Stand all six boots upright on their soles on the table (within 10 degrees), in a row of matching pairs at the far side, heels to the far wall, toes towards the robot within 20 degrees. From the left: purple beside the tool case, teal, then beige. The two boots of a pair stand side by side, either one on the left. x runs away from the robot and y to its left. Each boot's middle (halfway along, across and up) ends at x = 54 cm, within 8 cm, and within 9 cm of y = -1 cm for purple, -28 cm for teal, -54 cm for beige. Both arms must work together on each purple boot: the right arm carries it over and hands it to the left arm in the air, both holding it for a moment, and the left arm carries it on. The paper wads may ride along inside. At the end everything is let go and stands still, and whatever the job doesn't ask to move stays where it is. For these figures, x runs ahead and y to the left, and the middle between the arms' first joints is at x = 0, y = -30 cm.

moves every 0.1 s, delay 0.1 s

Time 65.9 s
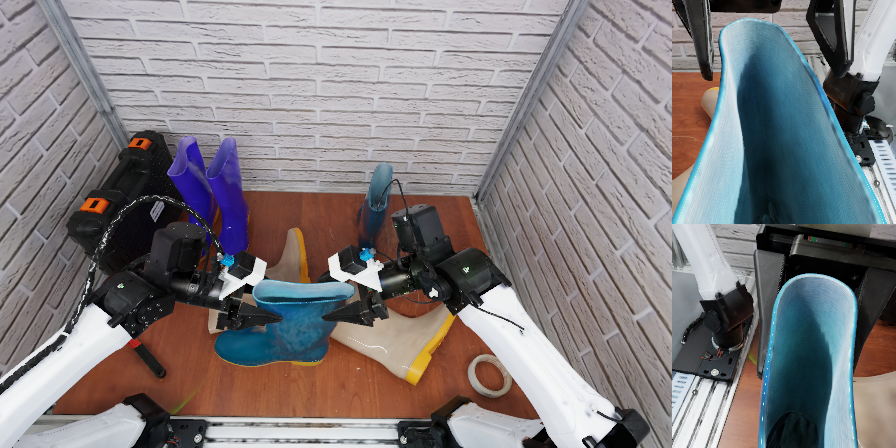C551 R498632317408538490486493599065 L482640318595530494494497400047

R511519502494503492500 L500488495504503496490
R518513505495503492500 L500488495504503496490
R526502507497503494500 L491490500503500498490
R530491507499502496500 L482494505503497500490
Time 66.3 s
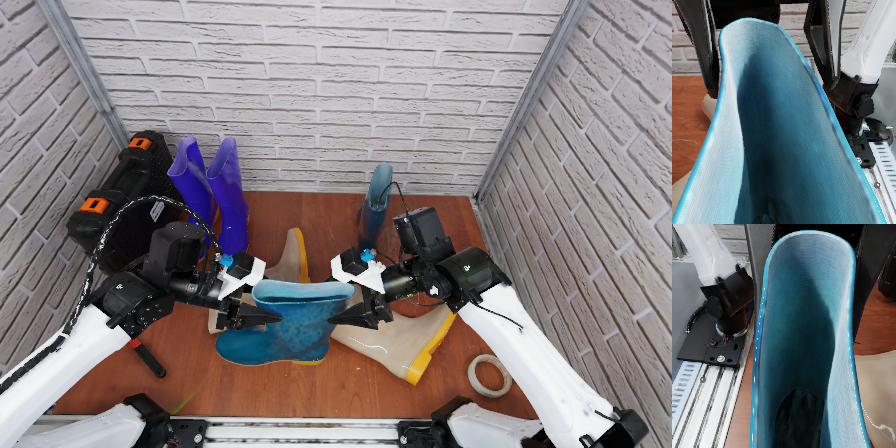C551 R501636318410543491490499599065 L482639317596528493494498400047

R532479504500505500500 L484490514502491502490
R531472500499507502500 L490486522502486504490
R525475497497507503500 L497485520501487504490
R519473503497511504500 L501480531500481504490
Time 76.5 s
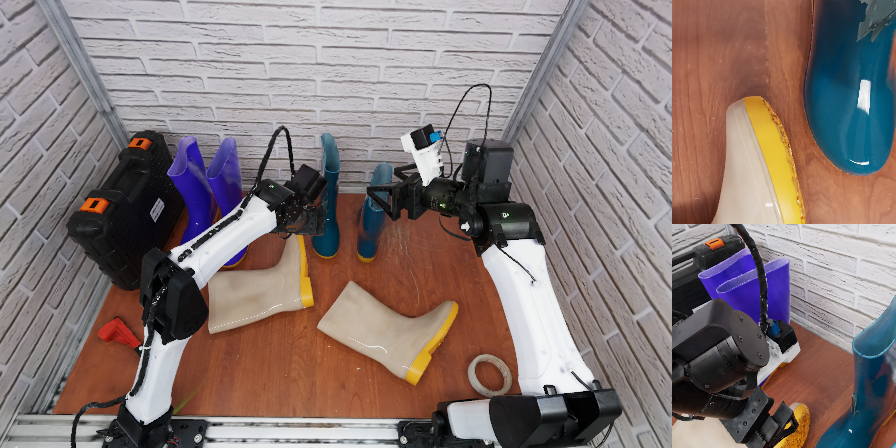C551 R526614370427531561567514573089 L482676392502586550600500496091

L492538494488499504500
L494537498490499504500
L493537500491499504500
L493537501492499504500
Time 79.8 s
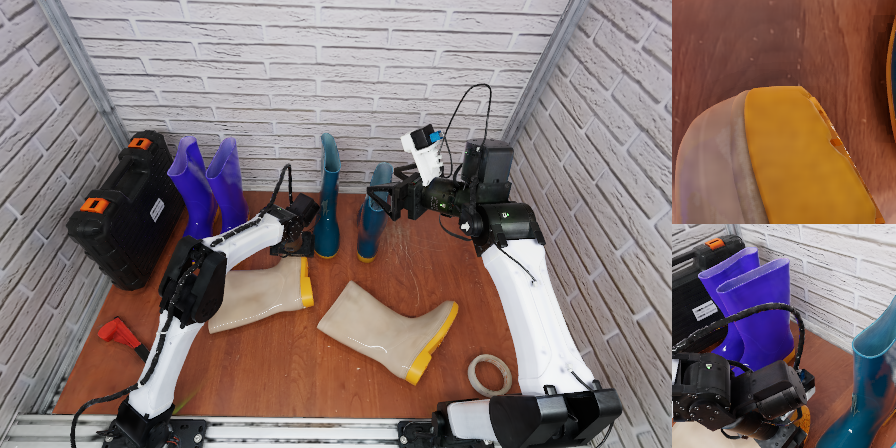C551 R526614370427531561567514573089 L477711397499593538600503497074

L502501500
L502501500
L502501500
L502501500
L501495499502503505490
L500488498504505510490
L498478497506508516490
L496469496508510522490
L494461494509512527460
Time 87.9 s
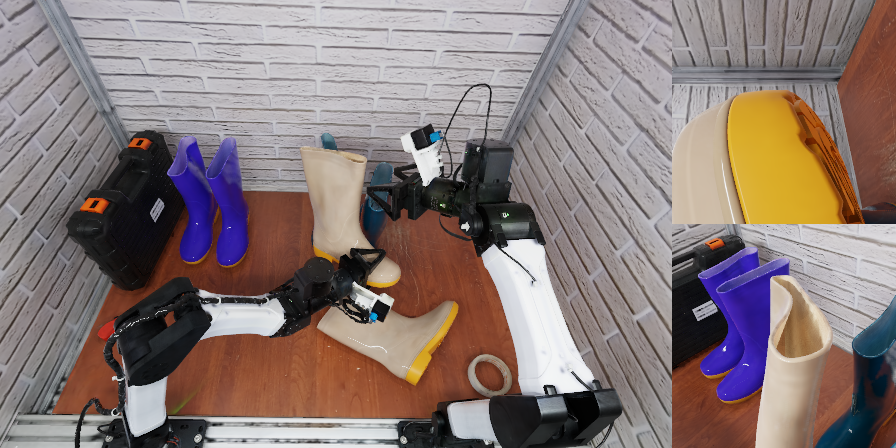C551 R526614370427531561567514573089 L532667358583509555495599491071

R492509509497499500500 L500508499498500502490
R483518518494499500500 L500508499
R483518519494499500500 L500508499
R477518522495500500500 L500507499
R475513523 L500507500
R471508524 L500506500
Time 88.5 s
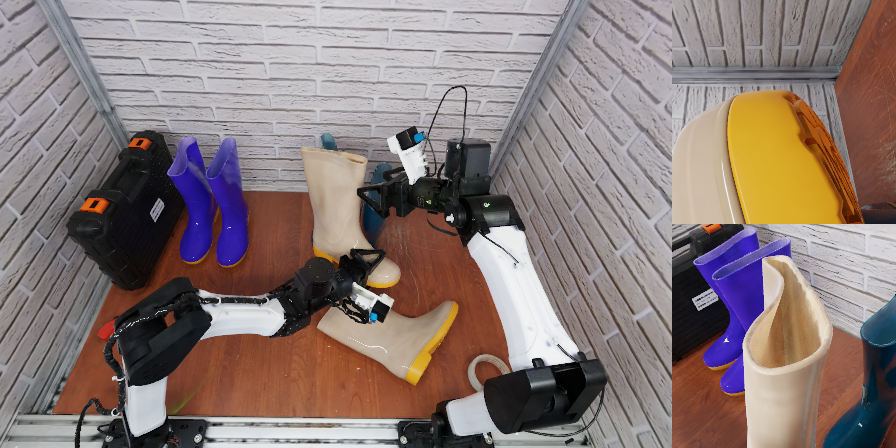C551 R521621376426536557565519573089 L532667358583511555494599490071

R472507525 L500504500
R477506524 L500504500
R480503521502502501500 L500503500
R487499515503502501500 L500503500
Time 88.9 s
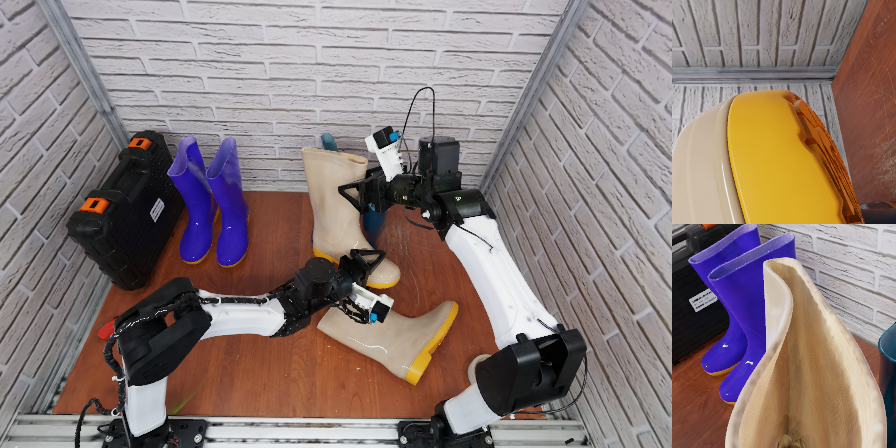C551 R513626382426537556565520574089 L532668358583511555493599490071

R492496510503502501500 L500503500
R496495505503502501460 L500503500
R496495504502501500460 L500503500
R496497503502501500460 L500503500
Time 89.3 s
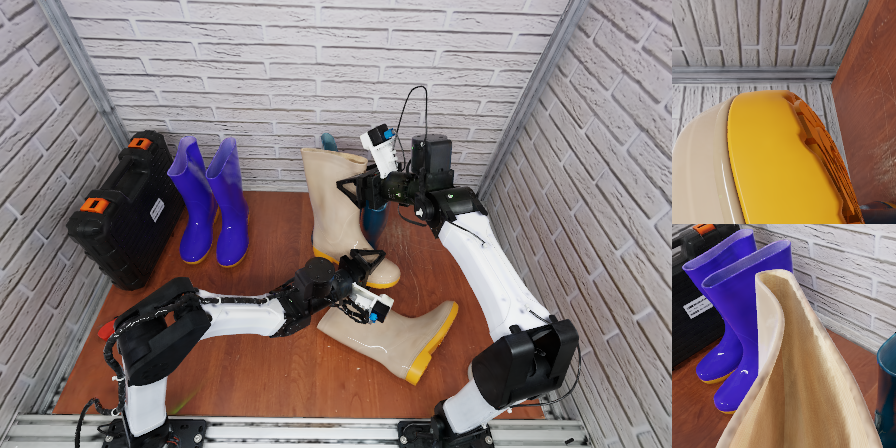C551 R511626384426536557565520573061 L532668358583511555493599490071

R496497502501501500460 L500503500
R496499502501500500460 L500503500
R497499502501500500460 L500503500
R497499502501500500461 L499503500
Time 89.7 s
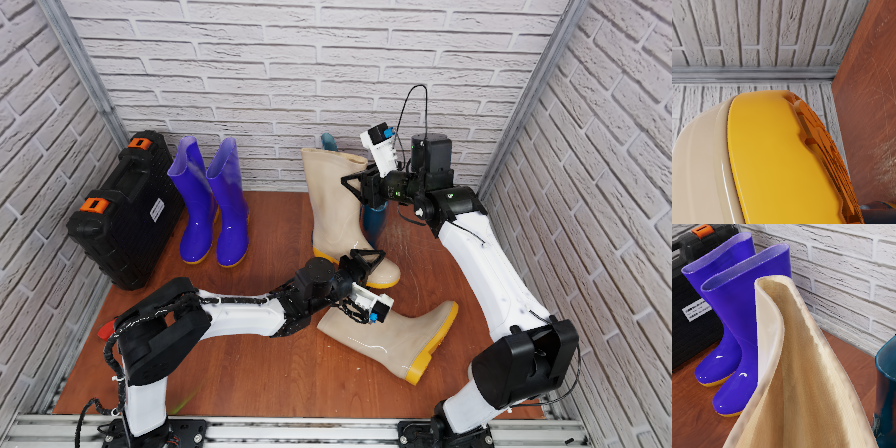C551 R511625385426535557566519573040 L532668358583511555494599490071

R497500502501500500461 L500503500
R498499501 L500503500
R498499501 L500503500
L500503500500500501522
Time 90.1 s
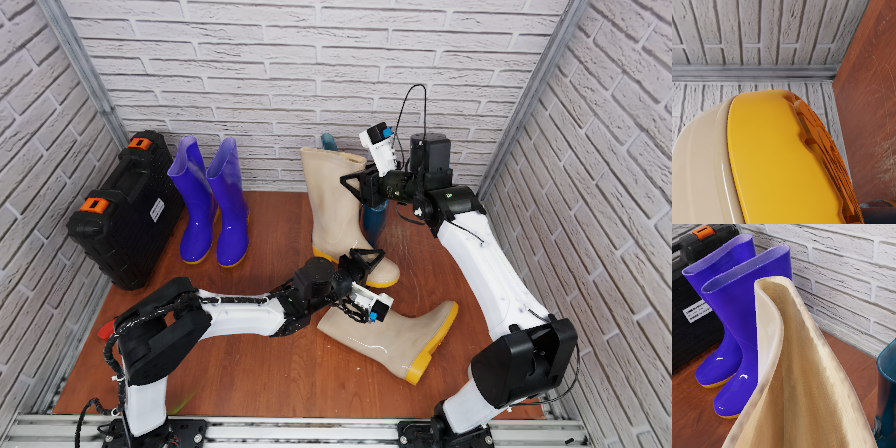C551 R511625385426535557566519573040 L532668359583511555494599490071

L500503500500500501522
L500503500500500501520
R503494497 L500509499497500502500
R503492497 L500507500497500502500
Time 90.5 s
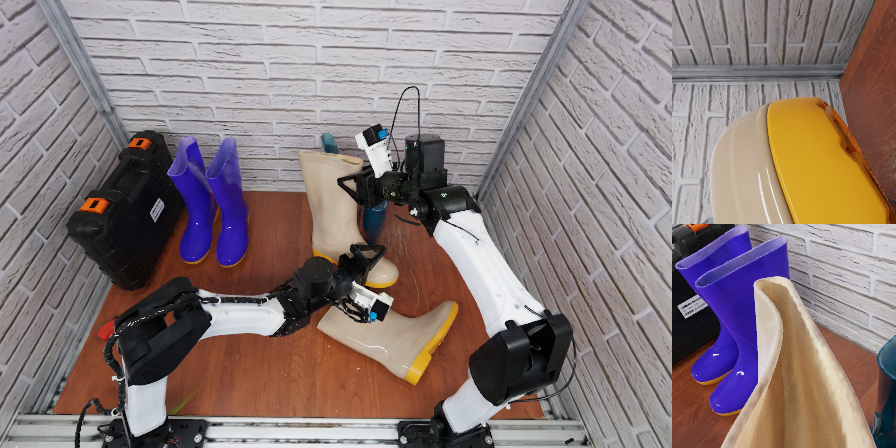C551 R510627386427537557566519572040 L532666359583509556494600492093

R503492497 L500507500497500502500
R503492497 L487505491496501501500
R502493496 L475504483495502500500
R501493496 L475504483495502500500
R510485499502499502490 L472505480491505498500
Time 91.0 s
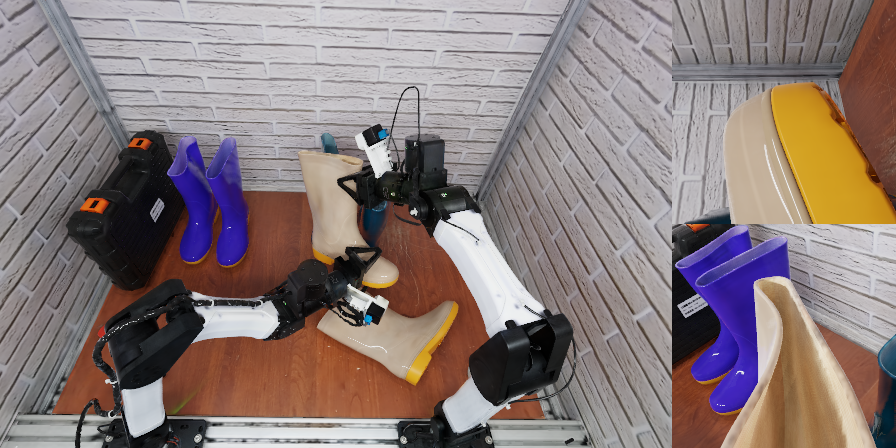C551 R509628386427537557566520572040 L528666356583509555495600492093

R519479501503499503490 L469507480487508496500
R522477503504500502490 L468509481486508496500
R521463498506500503490 L472509483484509495500
R516453491508498505490 L479513483482511495500
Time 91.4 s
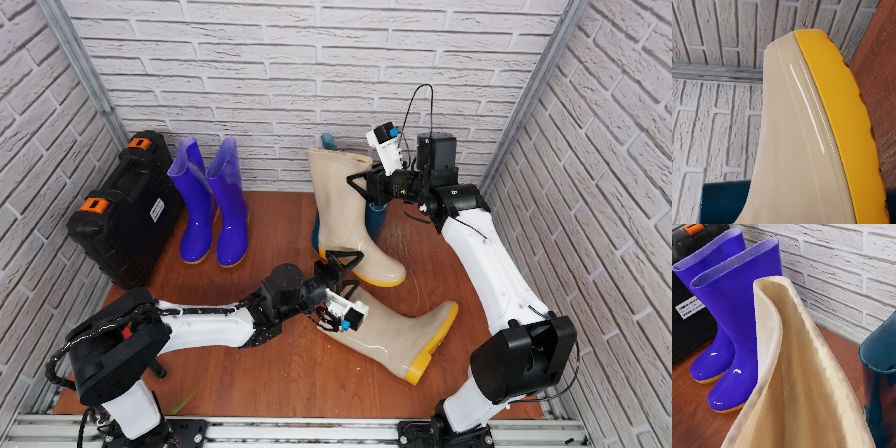C551 R515626387427536558567521571040 L519662351586506551501599487093

R513450486507497506490 L481520483480511496500
R514448481507497506490 L482520484479511496500
R514446476507498506490 L483517484479511496500
R514443472508498507490 L484515484479511496500
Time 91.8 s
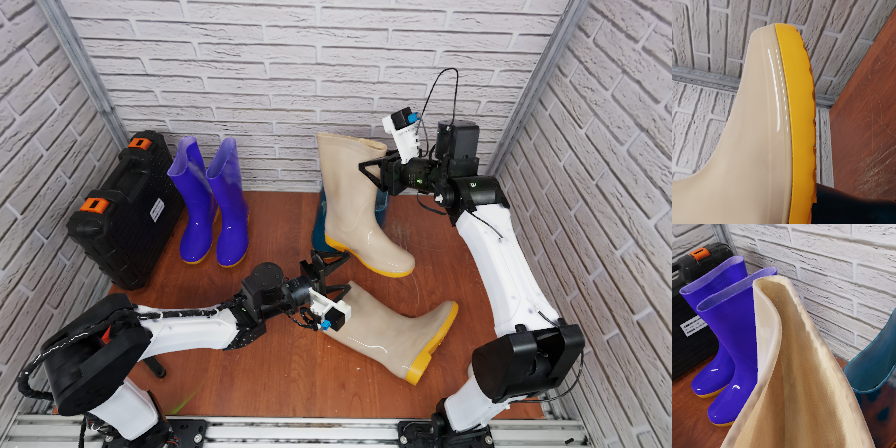C551 R520616386426531559566519572040 L512661348590504543507597475093

R510451474507498506490 L488515487482509498500
R510451472507499506490 L488515487482509498500
R511452472506500506490 L487515488481510498500
R514450470506501506490 L484514488479510497500
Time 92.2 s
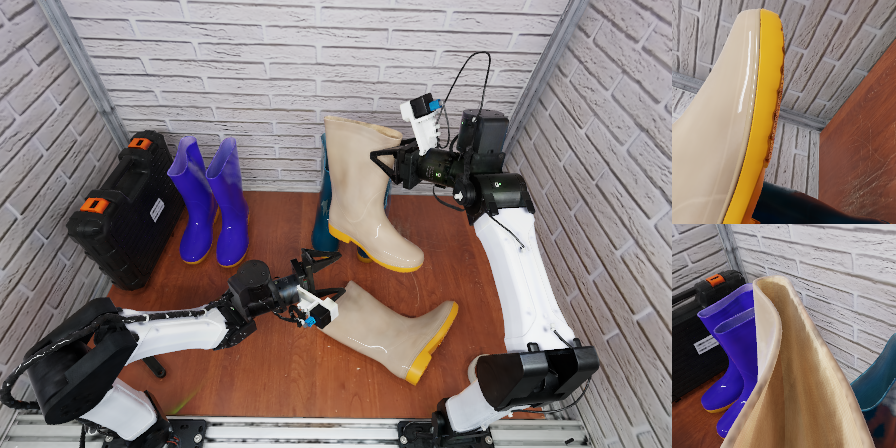C551 R524605381424524561565517574040 L508659346593502536512593464093

R512457475506501505490 L488514490482509499500
R513456472507502504490 L488512488482509498500
R514456471507503504490 L487510488481510498500
R517454470507504505490 L483509489479510497500
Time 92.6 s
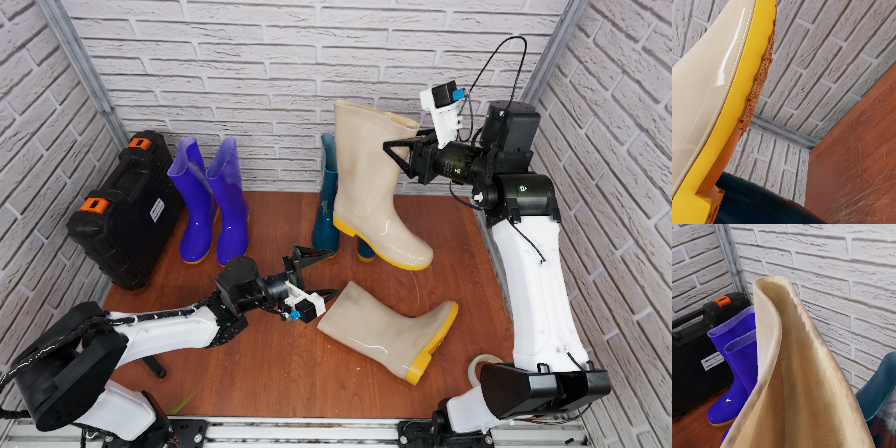C551 R529594375425519563566516573040 L504656344595498530516588455093

R514461475507503504490 L487510491481508499500
R517461476508506503490 L487508490480509499500
R522462478508509503490 L486506490479510498500
R528461479509512503490 L482504491477511497500
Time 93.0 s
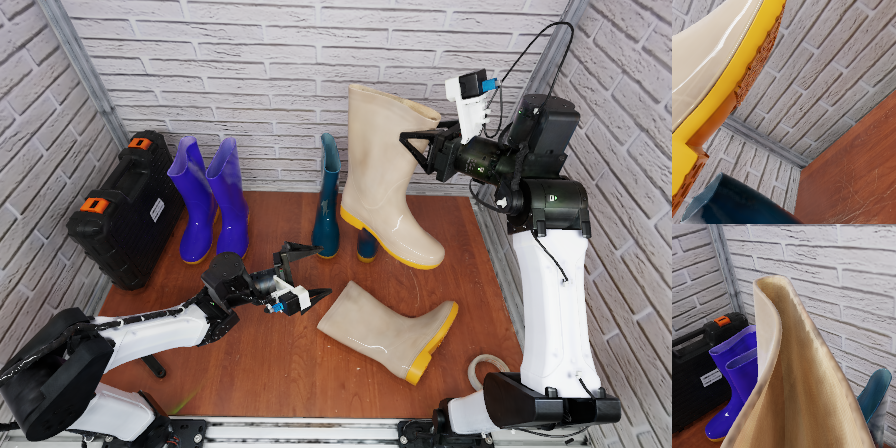C551 R534585369428513568569513571040 L500651343597494524519582446093

R535462485510517502490 L478497490475512496500
R538464491511521501490 L476492488473514495500
R531472497509518501490 L482497489476512497500
R534481508509520501490 L483495489476512498500
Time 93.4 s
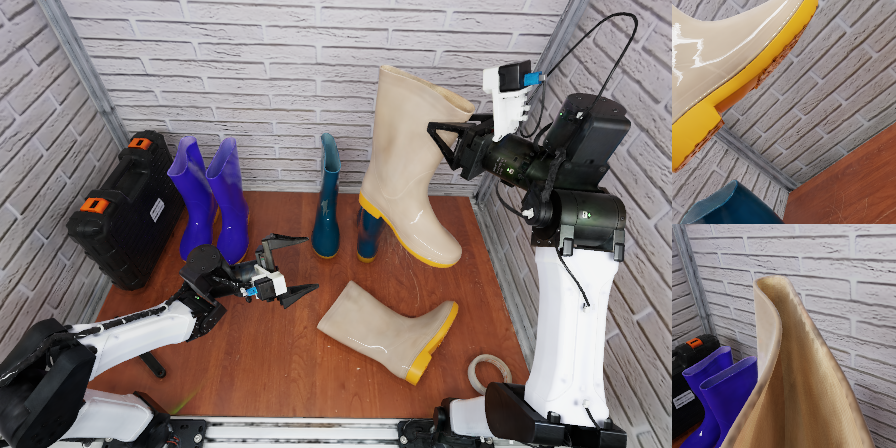C551 R543577364438508578578509562040 L493643342598487517521572434093

R539485517509522500490 L483493490474513498500
R535487518509520500490 L485496494477511499500
R535492525510520498490 L486493494479510499500
R534496530511521497490 L488492494479510499500
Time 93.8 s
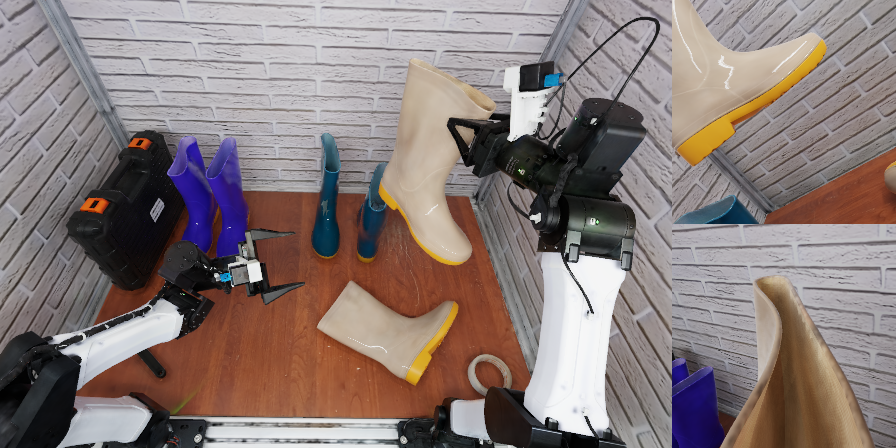C551 R552577368451507587587509549040 L487636340598483510519562424093

R534498532511521497490 L486490495479509499500
R533500533511520496490 L486488496480509500500
R529499533512519495490 L487489496480508500500
R526500534513518494490 L488490497479508501500
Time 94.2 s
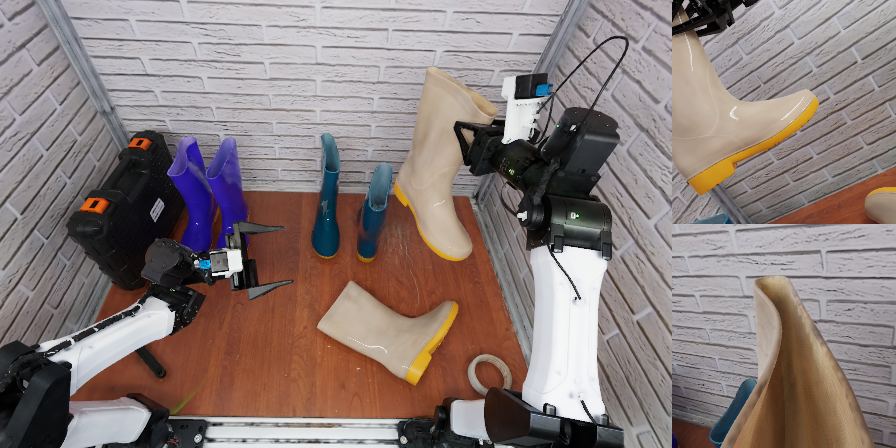C551 R560586377465510593593508535040 L482629338598480505515554417093

R521493527513514495490 L492497498481507502500
R517495528512513495490 L492497499481506502500
R514498530512512495490 L491497500481506502500
R512505535512512495490 L489495500480506502500
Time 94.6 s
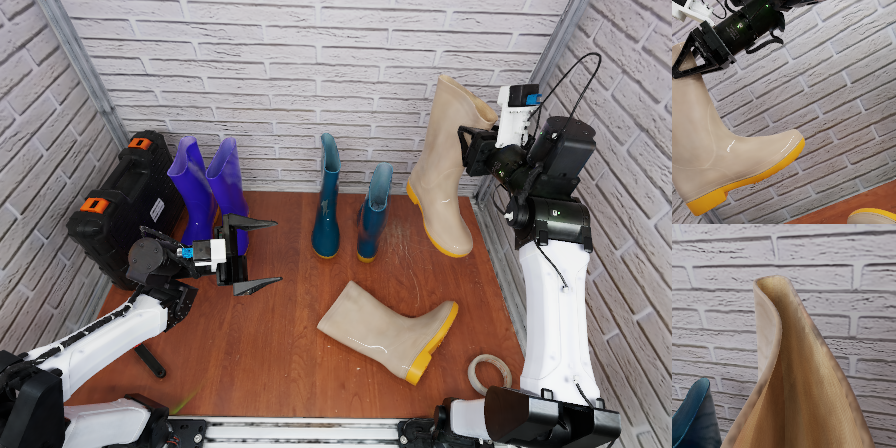C551 R565593384476511596597505524040 L479624336598478501511546412093

R511501530511510495490 L492497501482505502500
R511503530510510495490 L493497500482505502500
R511502529511511495490 L493496500481505502500
R509503530512511495490 L491494501480505502500
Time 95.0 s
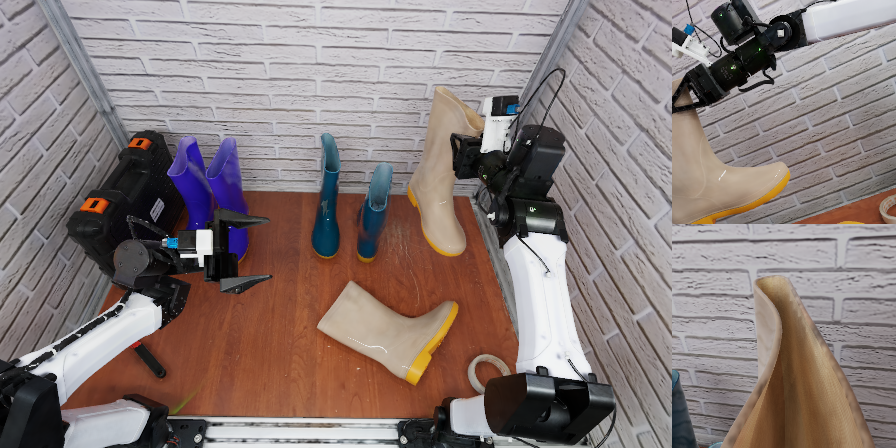C551 R567603392482514597598503518040 L475619334597477499508540409093

R508497526512510496490 L494497503482504502500
R507500527511510496490 L494497503482505502500
R507502527512510496490 L494497503481505503500
R506505529512511496490 L492495503480505503500
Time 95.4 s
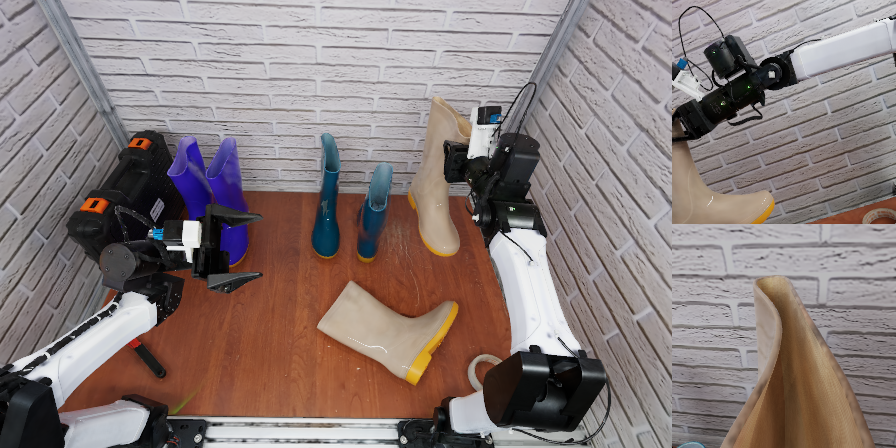C551 R568613399488516598599501512040 L473614332597475496505534406093

R506499524512509496490 L494498505481504503500
R506501525511510497490 L494498504481504503500
R506501524512510497490 L494496503480504503500
R505504527512511497490 L493493503479504503500
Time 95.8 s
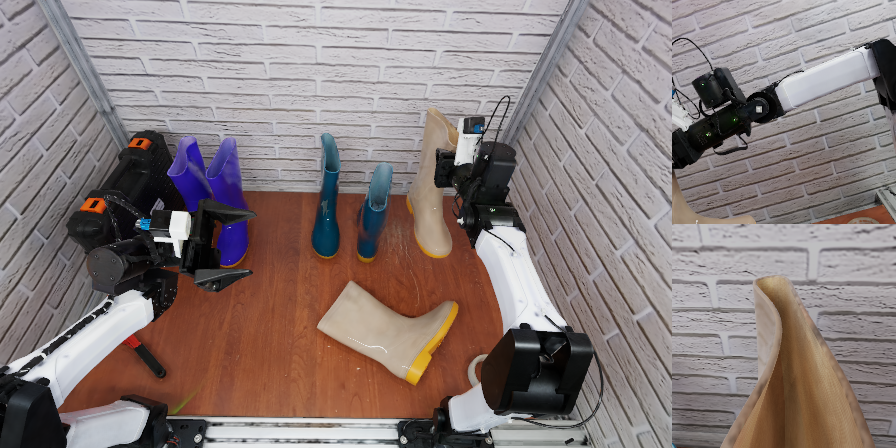C551 R568623405493518598600499507040 L470611331597475494502528404093

R504499522512509497490 L495497504481503503500
R504502522511510497490 L495497504481503503500
R504504522512510497490 L494497505480503503500
R503507524512511497490 L493494505479503502500
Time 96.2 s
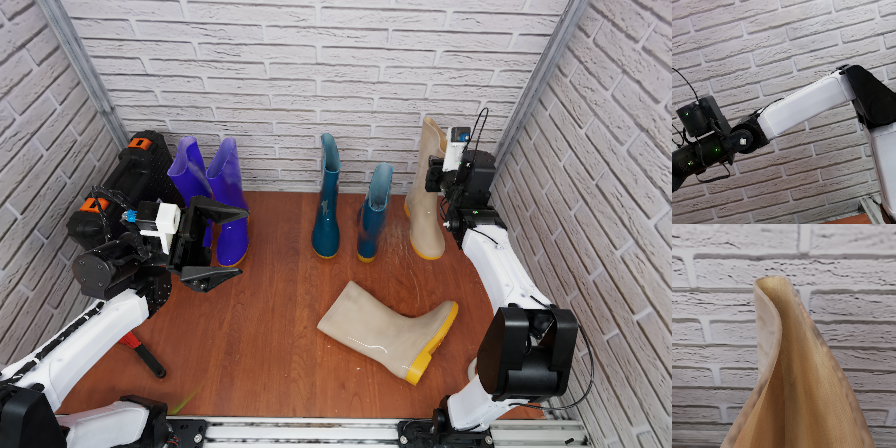C551 R567633411499520598600498502040 L468606328597475493499522403093

R503499519512509498490 L495497507481502502500
R504502518512510498490 L496496506481502502500
R504503518512510498490 L495495506480503503500
R503501518513510499490 L495494507480502503500
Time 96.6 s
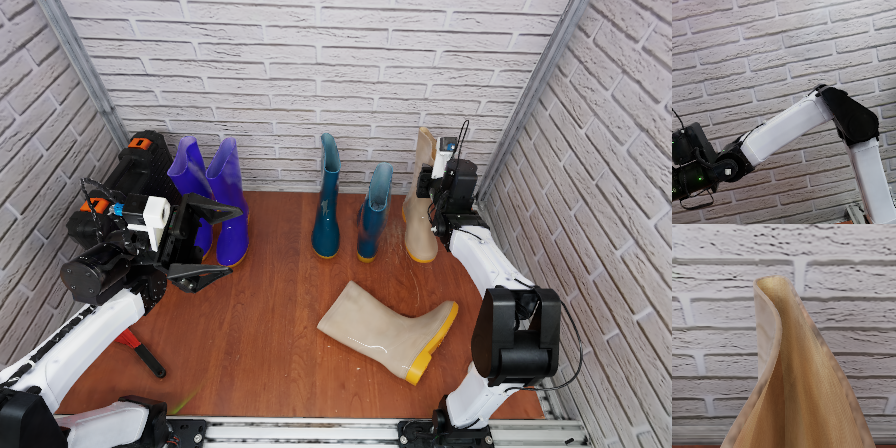C551 R567644416504521598600496497040 L466603326597475492497517402093

R502504518512509499490 L495494507480502503500
R502503515512509499490 L496497508479502502500
R503499514512508500490 L496498509480502502500
R504493511512508500490 L497499511481502502500
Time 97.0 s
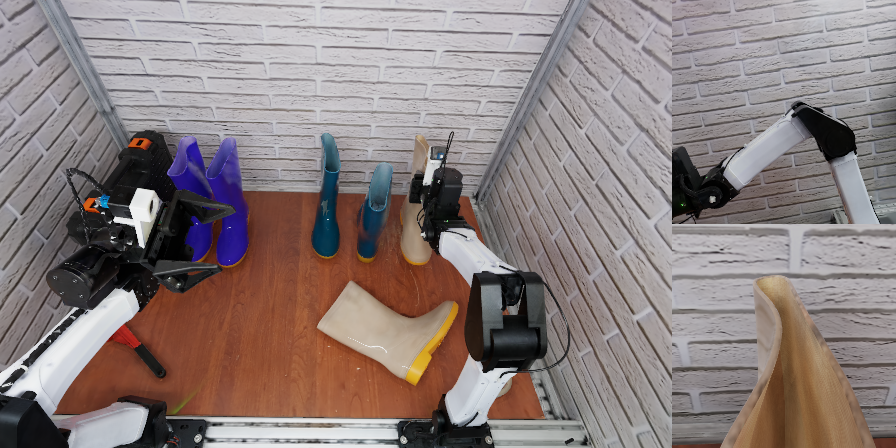C551 R566653420508522597600494493040 L464599324597475492495512401093

R504489510513507500490 L499501513483501502500
R504486508513506500490 L500504515484501502500
R504486508512506500490 L500506516485500502500
R503487507511505500490 L500507516486500502500
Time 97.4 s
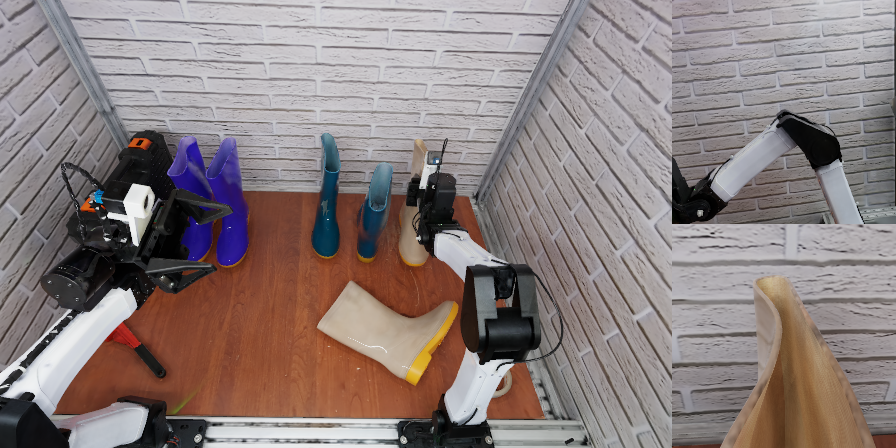C551 R566658422510520597599494491040 L463597323597475491493508401093

R503488507511505500490 L501506516487500502500
R502490507511505500490 L501506516487500501500
R502492507510505500490 L501506515488500501500
R503492506509505500490 L501505514490499501500
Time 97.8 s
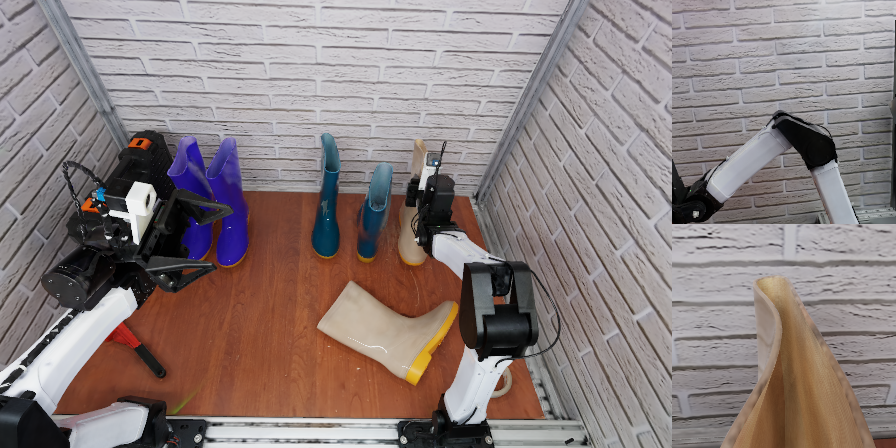C551 R566659423511518598599494490040 L463598324597476492493505400093

R503491505508505500490 L501504511491499501500
R503491504508505500490 L501503507494500501500
R503491504508505500490 L500502504497500500500
R503491504508505500490
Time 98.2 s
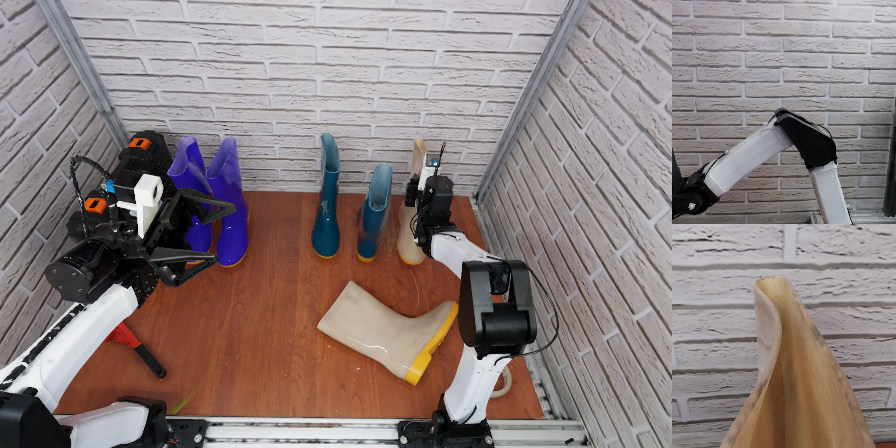C551 R566659423511517598599494490040 L464599327597476494493497400093

R503490504507505500490
R503490503507504500490
R503489502506503500490
R503489501505502500490
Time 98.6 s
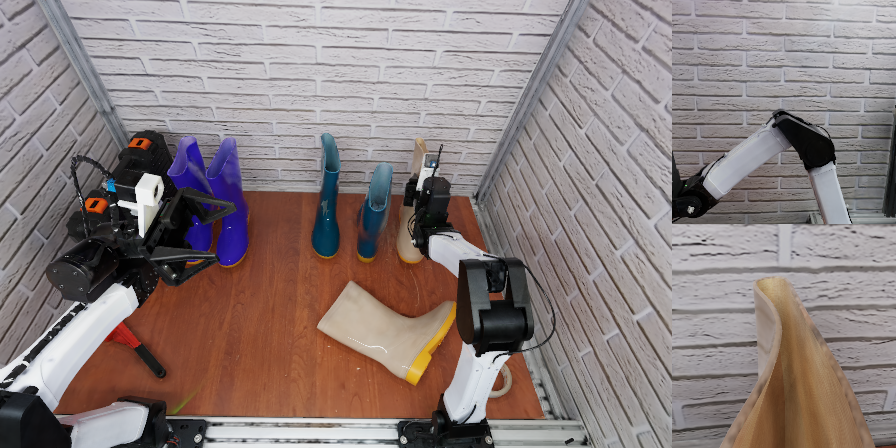C551 R566659424514515598599494487040 L464599327597476494493496400093

R502490500504501500490
R500490500503500500490
R499492500
R499495500
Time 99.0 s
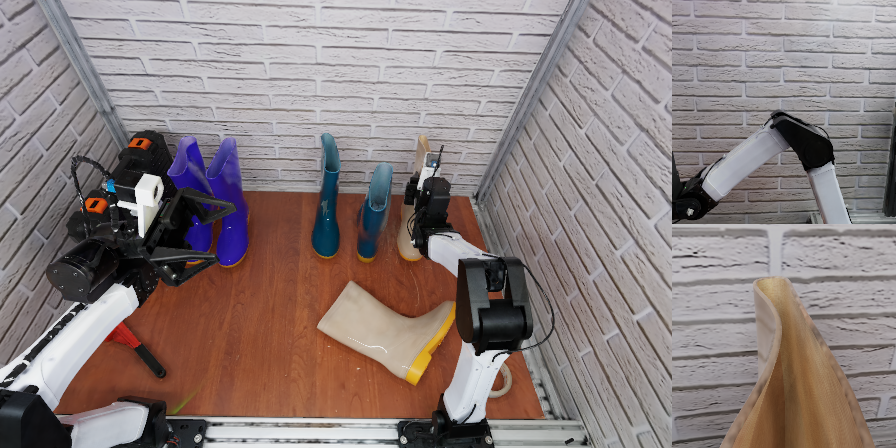C551 R567658424516512598599495485040 L464599327597476494493497400093

R499496500
R499496500
R498499500501499501490
R498502500
R497508500502499502490
R496514501502499502490
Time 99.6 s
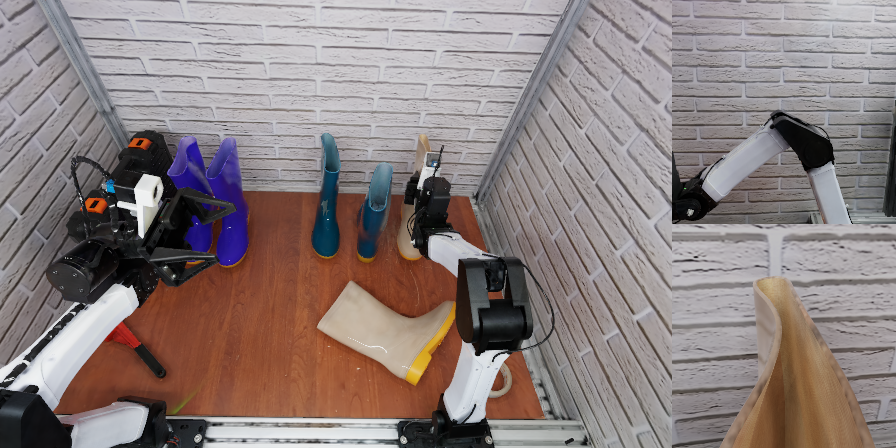C551 R567657424516511598599495485040 L464599327597476494493497400093

R496515501
R497513502
R497510501499499501528
R498505500500499501528
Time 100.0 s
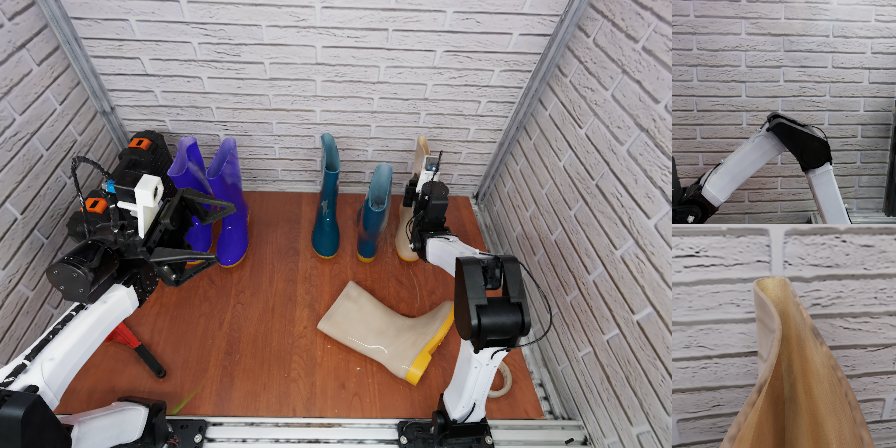C551 R566660424516509598599496485041 L464599327597476494493497400093

R498505500500499501525
R498522500492499501500
R498531500488500500500
R499532500487500500500
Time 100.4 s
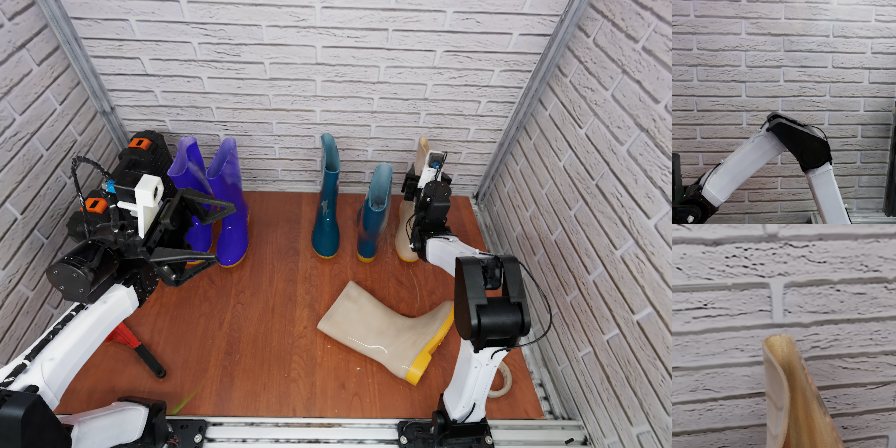C551 R566652425515498599599499485066 L464599327597476494493497400093

R499532500487500500500
R500531500488500499500
R498525485490500499500
R495519471492500499500
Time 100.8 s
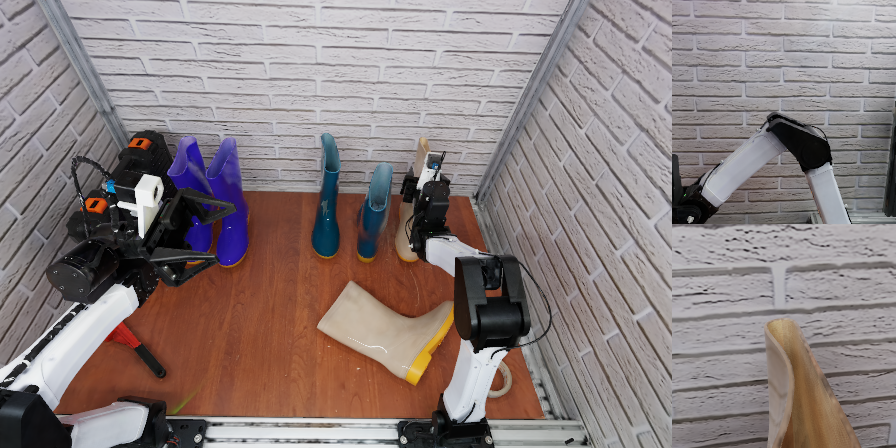C551 R566655425515502599599499485066 L464599327597476494493497400093

R495513472494500499500
R495497467
R496489464
R496492459501502499500
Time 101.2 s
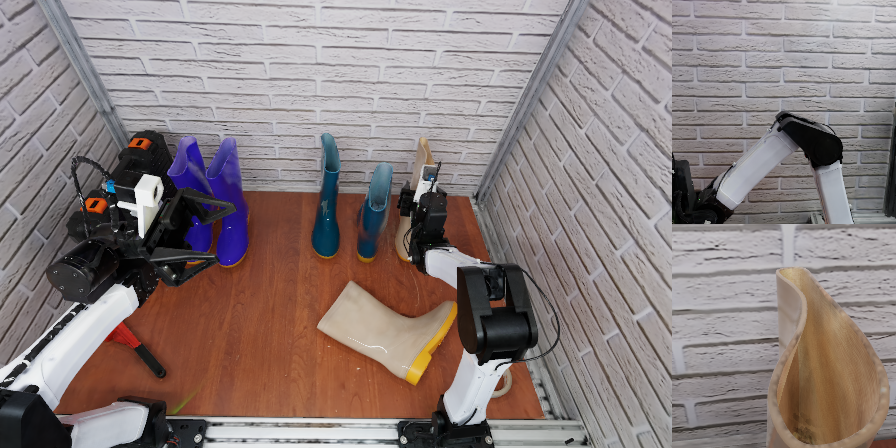C551 R563661416514509599599497487066 L464599327597476494493497400093

R493490458504502499500
R492490458505503499500
R492491458505503499500
R491490458506504498500
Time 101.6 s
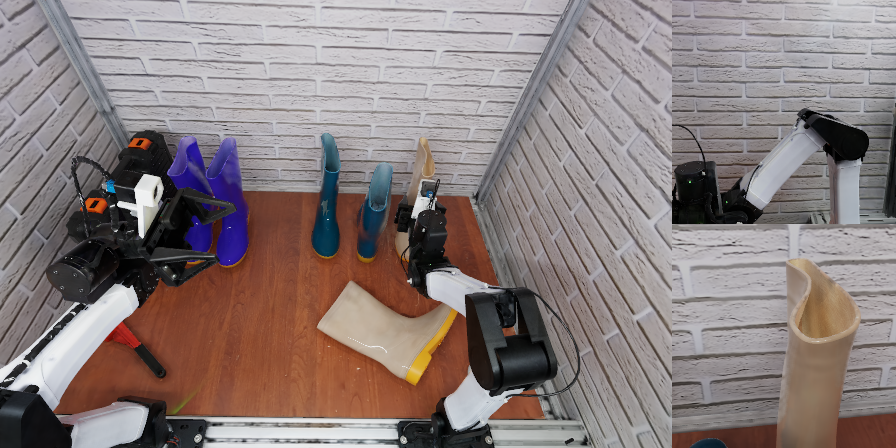C551 R559659402513508599599497487066 L464599327597476494493497400093

R491489458507504498500
R491491458507504498500
R489493460507504498527
R486493461507504498527
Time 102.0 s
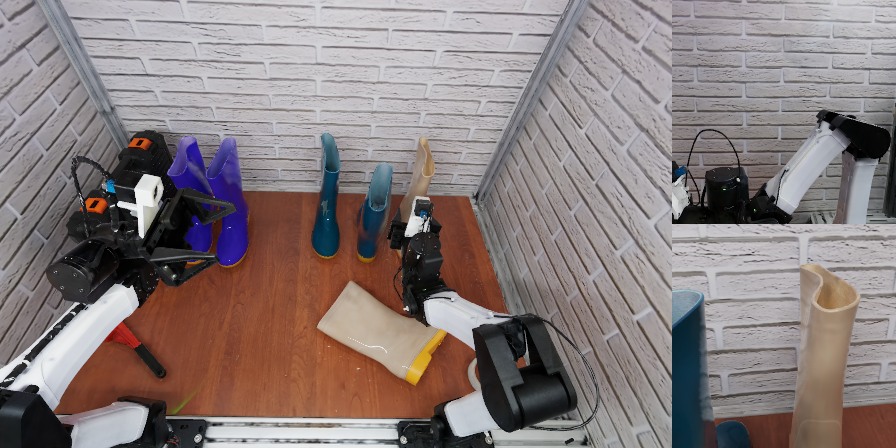C551 R553658389513503599599498487073 L464599327597476494493497400093

R485494463507504498514
R480494470507504498500
R476493476507505498500
R475493482507505498500
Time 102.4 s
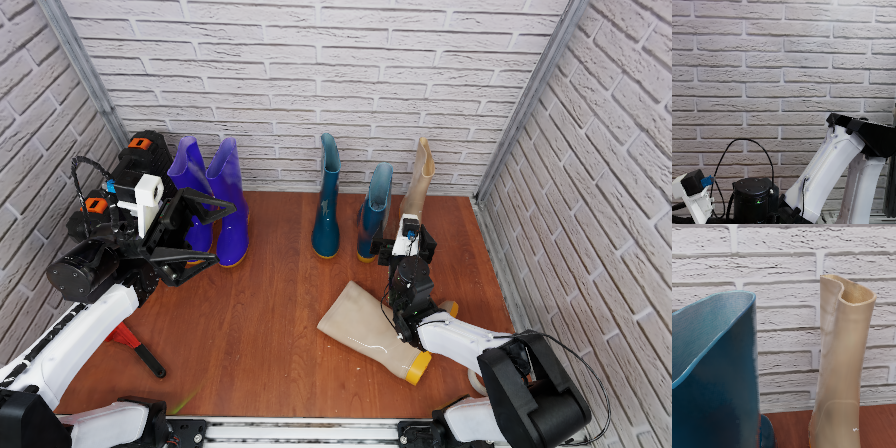C551 R543656378511496599599498488093 L464599327597476494493497400093

R475499488505505498500
R480504493503505497500
R482504496502505497500
R486499498503504498500
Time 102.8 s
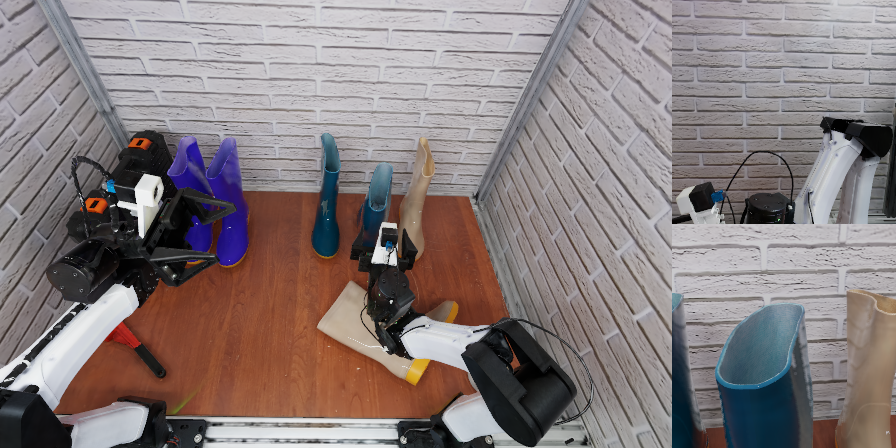C551 R533656374511491599599498489093 L464599327597476494493497400093

R492497505503504499500
R497498510502503499500
R499501512501503498500
R500502512
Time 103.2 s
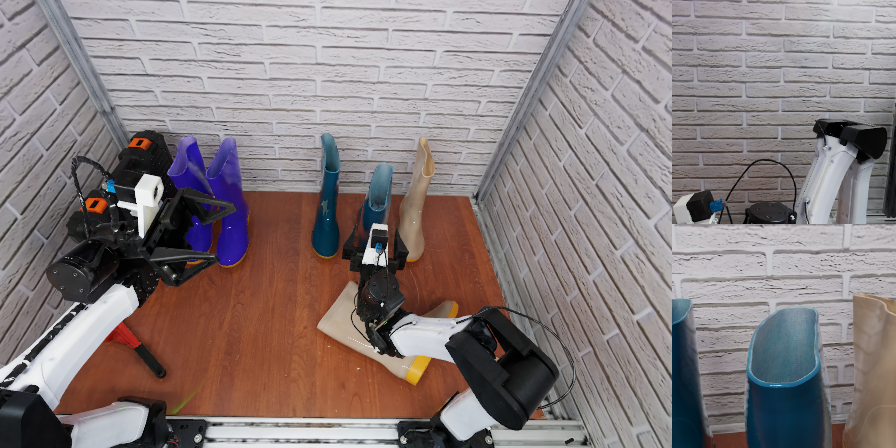C551 R529655374513488598599499487093 L464599327597476494493497400093

R500504512
R500504512
R501504513
R501504511
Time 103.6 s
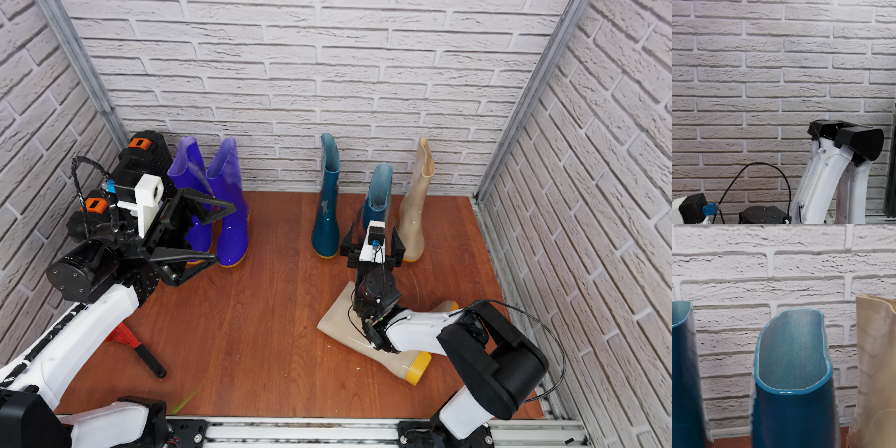C551 R528656377514487598599499486093 L464599327597476494493497400093

R501503509
R501503507
R501503506
R501503505
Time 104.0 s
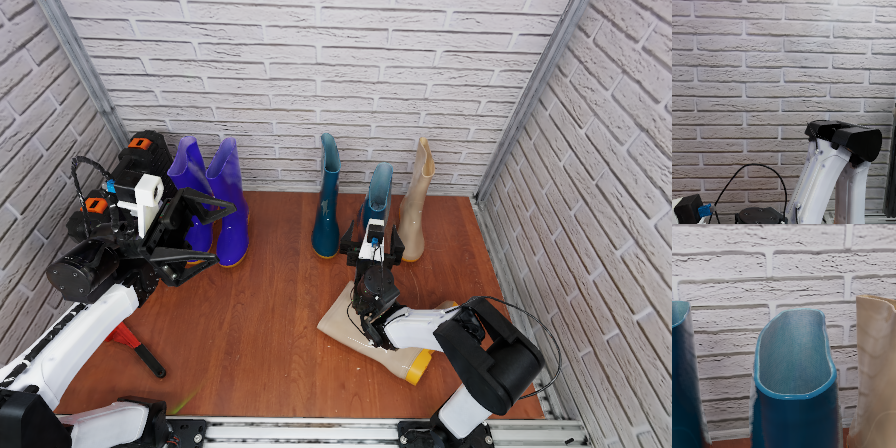C551 R528656378514487598599499486093 L464599327597476494493497400093

R501503505
R501503504
R500502503
hold
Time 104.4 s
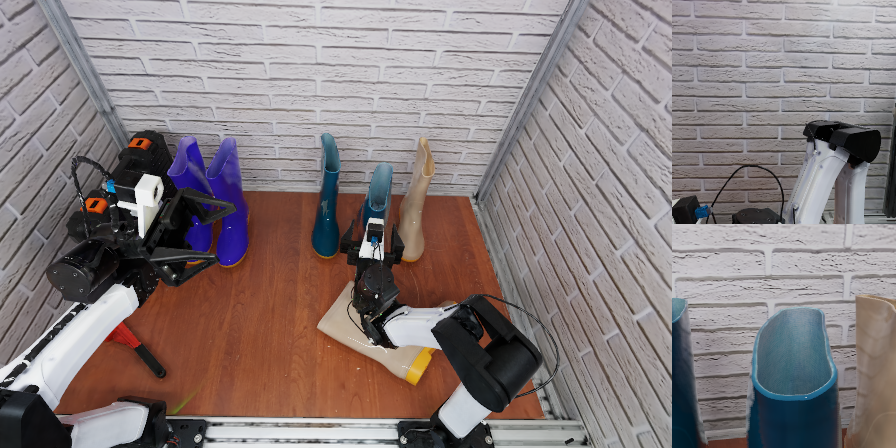C551 R528657379514488598599497485093 L464599327597476494493497400093

hold
hold
hold
R503505513
R506510525499499500500
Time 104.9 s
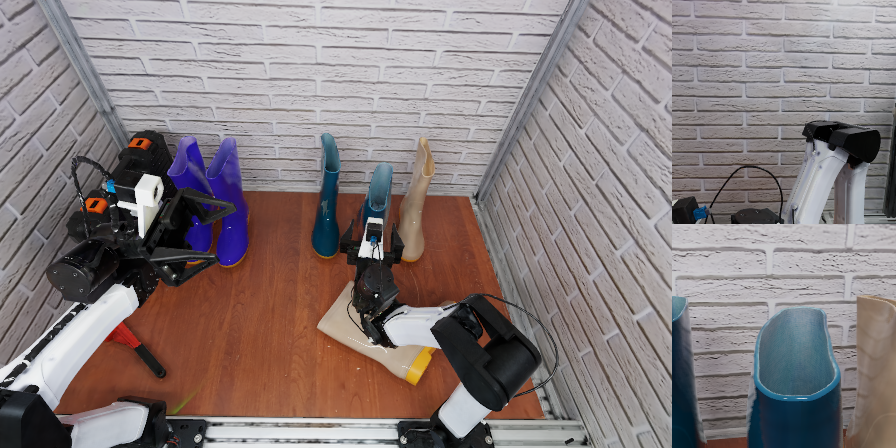C551 R528657379514488598599496485093 L464599327597476494493497400093

R507512534
R506511535
R502507532500497502500
R501506529500497502500
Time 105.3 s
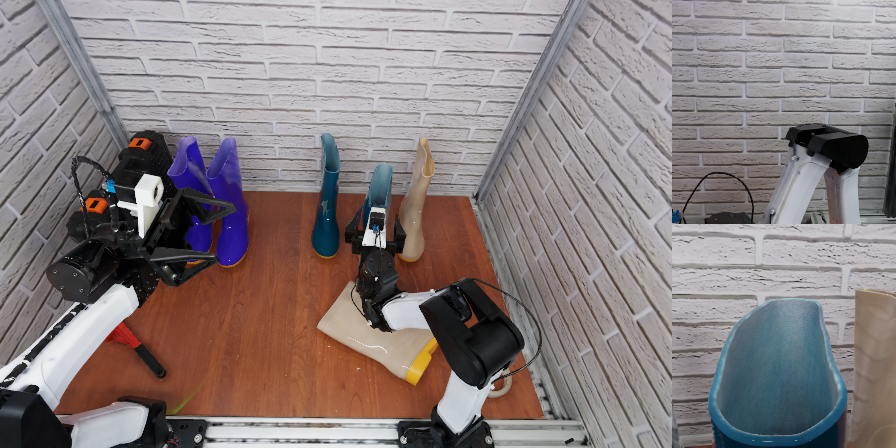C551 R532660390516488598598494484093 L464599327597476494493497400093

R500506525499497502500
R500508522499498502500
R499508514498498502500
R498508507498498501500
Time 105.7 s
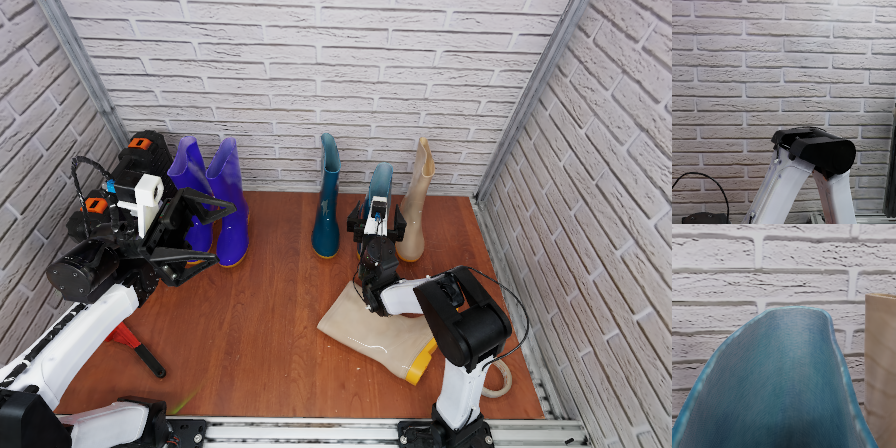C551 R533661399515487598599496484093 L464599327597476494493497400093

R498507501498498501460
R498505501498499501460
R499506500498500501460
R499506500498500501460
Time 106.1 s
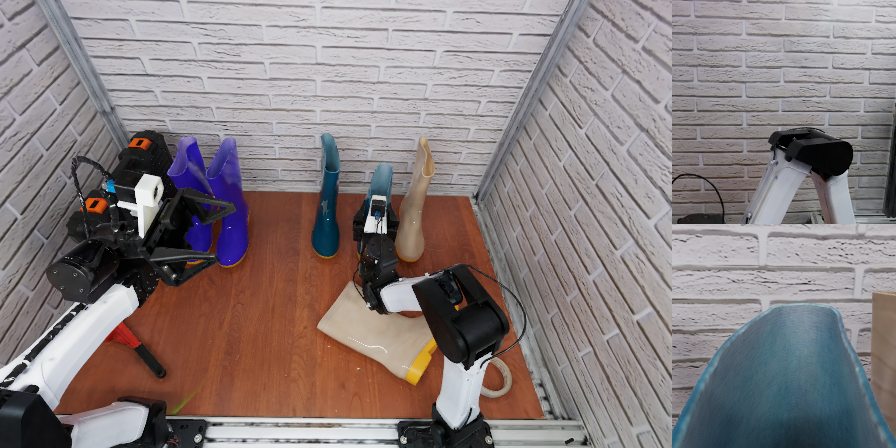C551 R533661400514487598599495486061 L464599327597476494493497400093

R499505500498500501460
R499505500498500501460
R499505500
R500505500
R500505500
R500505500
R499492501498499501490
R499479501497497500490
